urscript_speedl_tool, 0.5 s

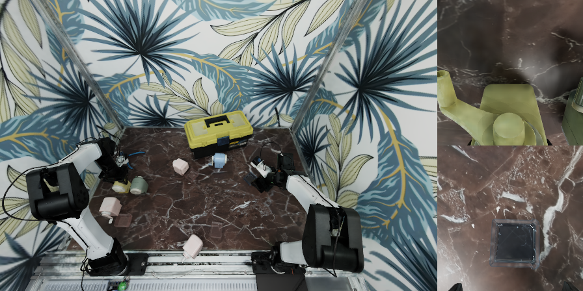R 201 724 372, -39 82 42, 74 0 68, 76. L -462 742 358, 0 99 -12, 100 0 0, 45. Camera 801, 1 78 62, 100 -1 0

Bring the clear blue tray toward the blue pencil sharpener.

speedl(in_tool([0.006, 0.008, 0.021, -0.04, 0.03, 0.03]), a=5) # right
rq_move(45) # right
speedl(in_tool([-0.001, 0.000, 0.000, -0.01, -0.01, 0.00]), a=5) # left
rq_move(69) # left
